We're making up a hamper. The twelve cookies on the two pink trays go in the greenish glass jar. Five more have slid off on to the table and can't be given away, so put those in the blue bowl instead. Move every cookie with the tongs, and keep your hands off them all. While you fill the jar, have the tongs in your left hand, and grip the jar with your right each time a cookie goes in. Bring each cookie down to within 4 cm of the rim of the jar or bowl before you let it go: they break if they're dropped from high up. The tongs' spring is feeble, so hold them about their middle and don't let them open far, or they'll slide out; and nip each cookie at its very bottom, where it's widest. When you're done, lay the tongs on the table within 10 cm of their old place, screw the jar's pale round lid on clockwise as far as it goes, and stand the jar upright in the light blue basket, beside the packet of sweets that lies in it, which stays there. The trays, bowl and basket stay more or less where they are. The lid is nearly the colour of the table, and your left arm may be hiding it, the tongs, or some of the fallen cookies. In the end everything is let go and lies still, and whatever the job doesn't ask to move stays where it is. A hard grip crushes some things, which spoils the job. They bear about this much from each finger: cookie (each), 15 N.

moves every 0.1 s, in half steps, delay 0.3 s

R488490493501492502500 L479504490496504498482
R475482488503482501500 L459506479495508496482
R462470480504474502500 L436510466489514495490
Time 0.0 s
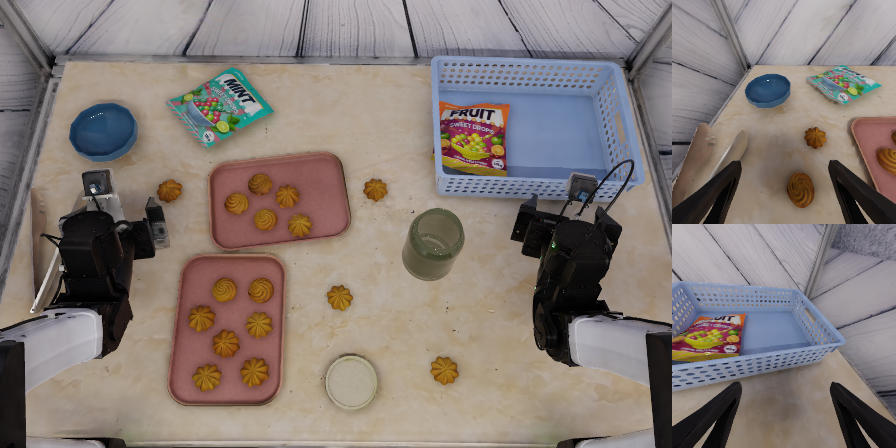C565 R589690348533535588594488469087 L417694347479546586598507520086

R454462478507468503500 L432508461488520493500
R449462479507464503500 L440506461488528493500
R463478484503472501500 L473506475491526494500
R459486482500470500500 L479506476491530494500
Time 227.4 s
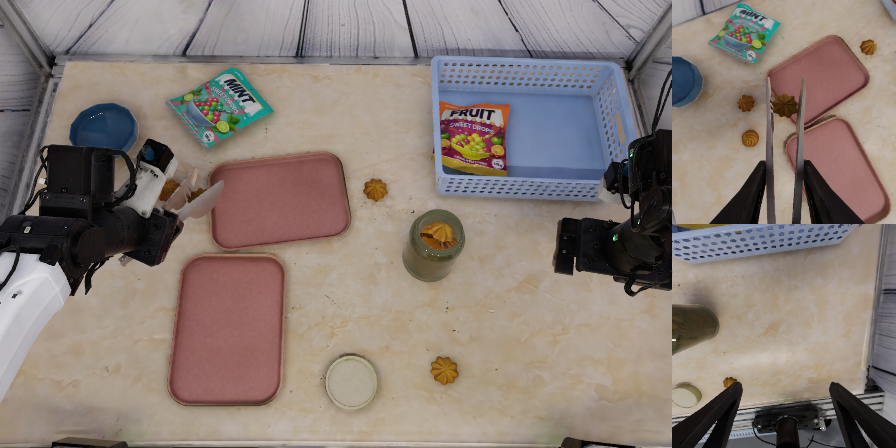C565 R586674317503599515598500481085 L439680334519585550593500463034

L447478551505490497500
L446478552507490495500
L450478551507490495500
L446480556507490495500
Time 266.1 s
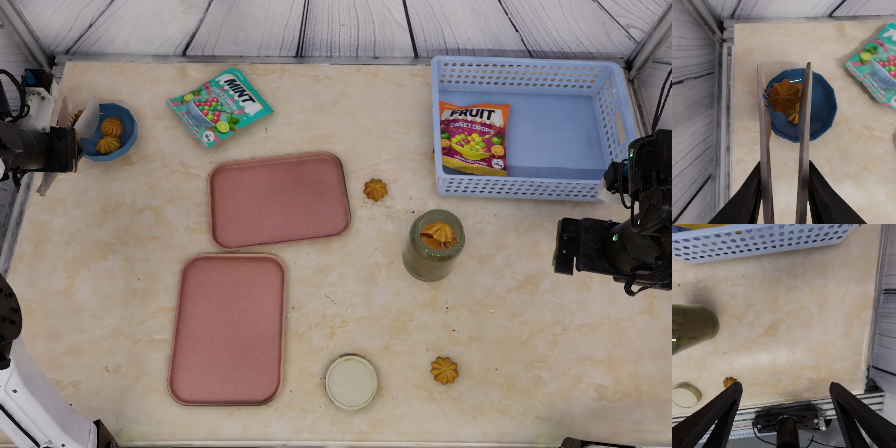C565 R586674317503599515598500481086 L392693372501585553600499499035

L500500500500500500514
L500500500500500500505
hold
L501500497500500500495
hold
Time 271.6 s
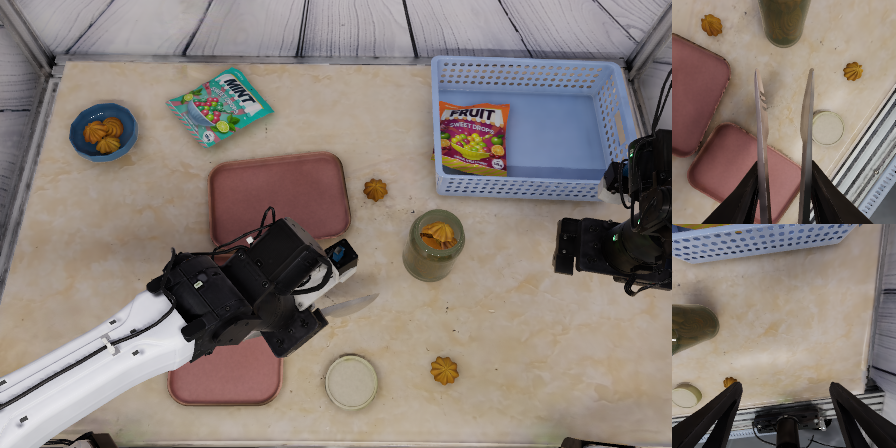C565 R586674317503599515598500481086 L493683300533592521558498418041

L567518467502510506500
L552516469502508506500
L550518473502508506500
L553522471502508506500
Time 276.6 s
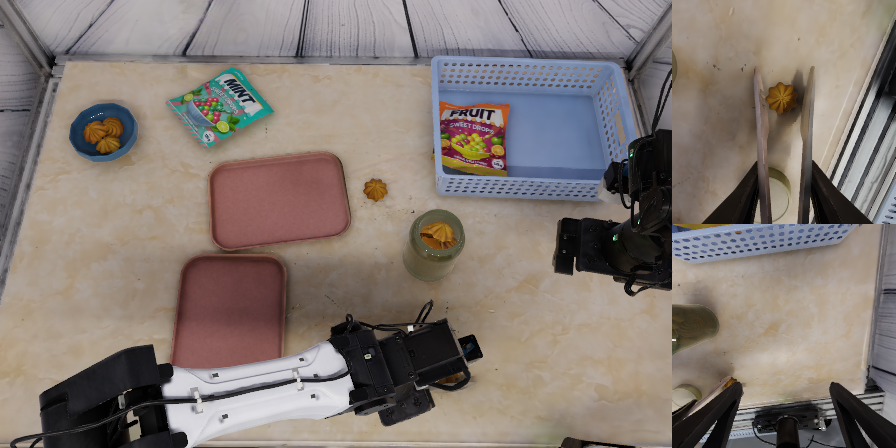C565 R586674317503599515598500481086 L527703282531594512535500406041

L504504502
hold
hold
hold
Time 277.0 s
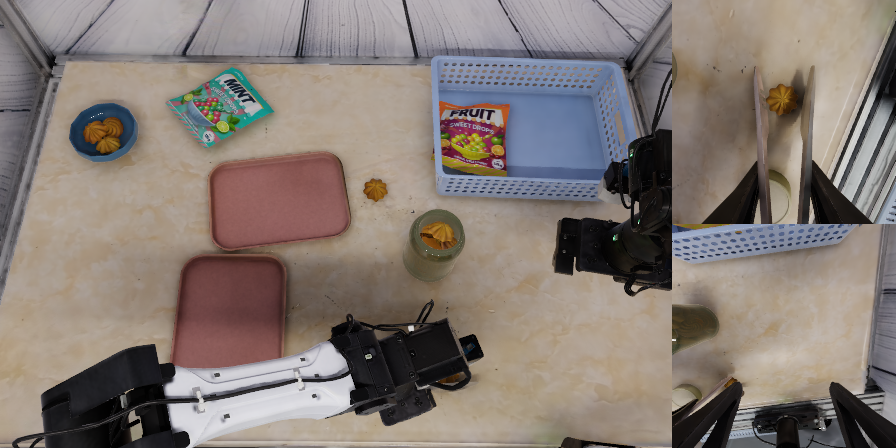C565 R586674317503599515598500481086 L527703282532594512535500406041

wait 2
L500500500500500500495
L500500500500500500495
L500498500500500500494
L500498500500500500494
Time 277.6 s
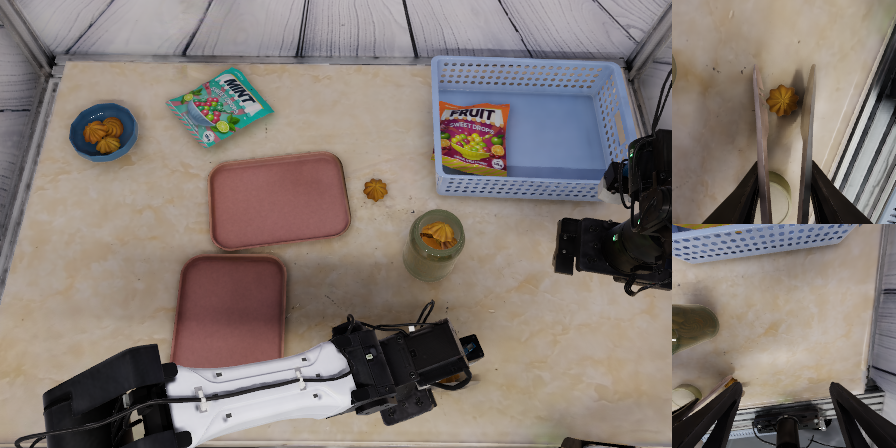C565 R586674317503599515598500481086 L527703282532594512535500406041

L500498500500500500495
L500498500500500500495
L500498500500500500507
hold
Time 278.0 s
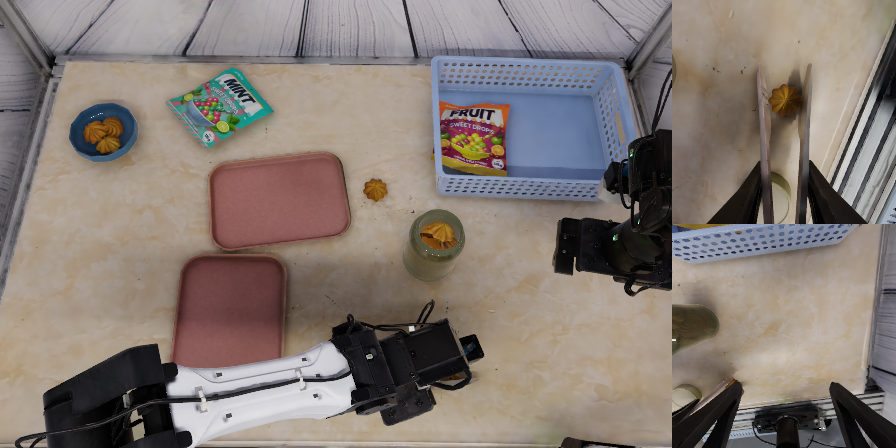C565 R586674317503599515598500481086 L527704282532594512535500406036

hold
hold
L498474501
L498450501
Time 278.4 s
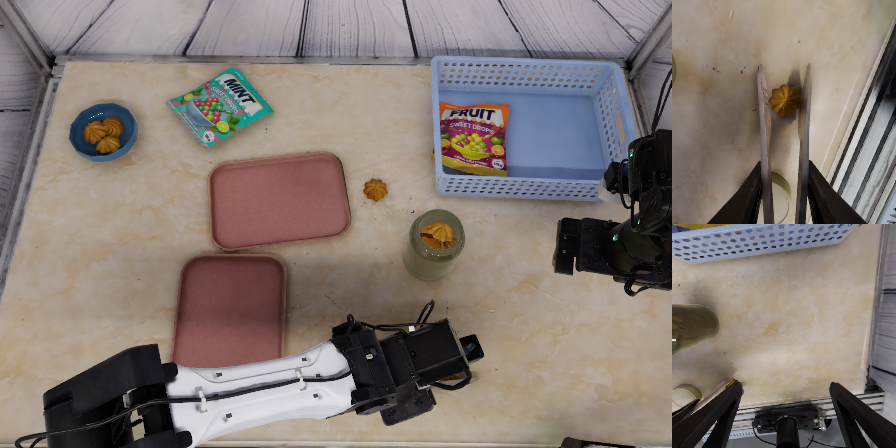C565 R586674317503599515598500481086 L527704282532594512535500406036

L475416517500494500500
L455388533502488496500
L435390547503482493500
L425402554503480491500
L424428552504482492500
L441460531501488497500
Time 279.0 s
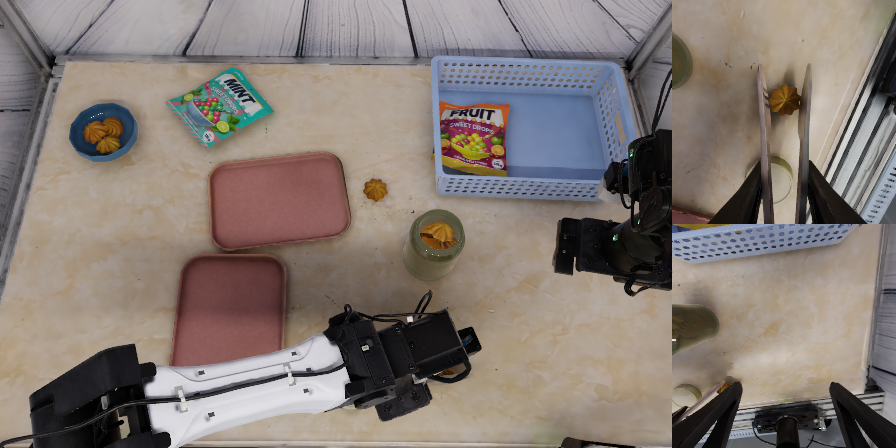C565 R586674317503599515598500481086 L523696284529595512537500407036

L434476528500488500500
L432476532502488499500
L420470543502484496500
L440466533503488493500
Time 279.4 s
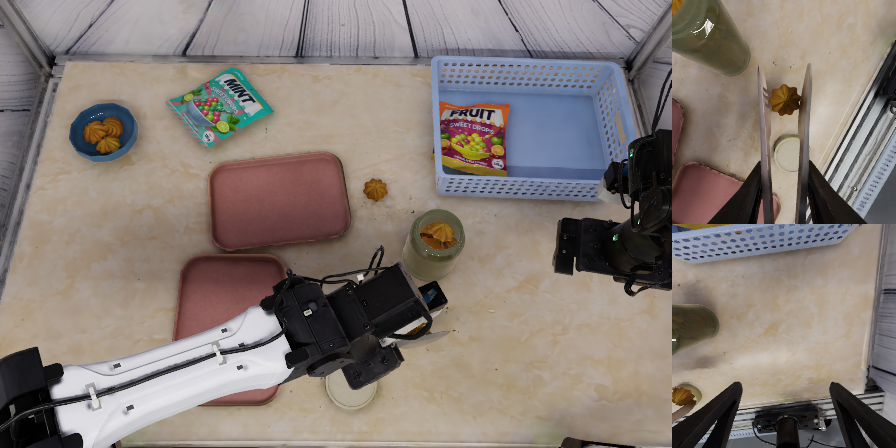C565 R586674317503599515598500481086 L514686292531593517547500412036

L445466533503488493500
L439474532503488493500
L425476539501484494500
L439478532501488494500
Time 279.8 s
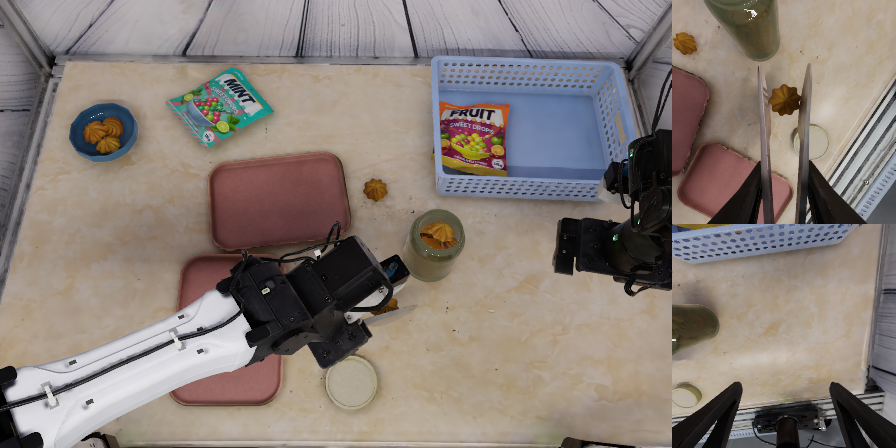C565 R586674317503599515598500481086 L504684299530593520554501416036

L445474530503490493500
L444478531503490493500
L428480540503486493500
L443480529503490493500
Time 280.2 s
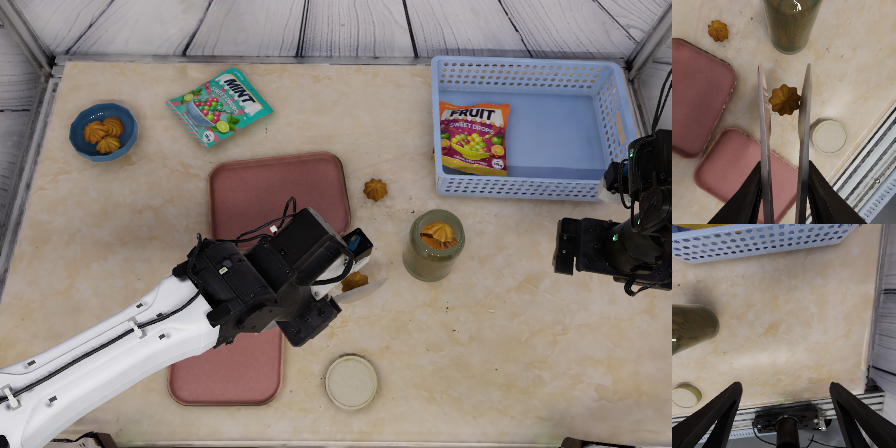C565 R586674317503599515598500481086 L494682305528593524561501421036

L446480527503490493500
L444482528503490493500
L431482540503486493500
L445482530504490495500
